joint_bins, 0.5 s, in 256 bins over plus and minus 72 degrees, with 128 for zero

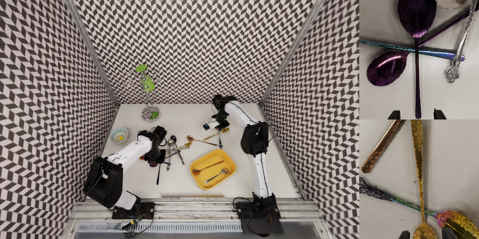R joints 17 136 127 -79 0 -99, 448 -169 78, 1 0 -100, 90 43 1, 29. L joints -25 85 57 -61 2 -21, 222 197 81, 0 -4 -100, -7 -100 4, 28. Camera -120 73 871, 63 0 -78, 0 -100 -1

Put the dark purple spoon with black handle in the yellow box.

128 128 128 128 128 128 77 125 130 109 152 128 125 78
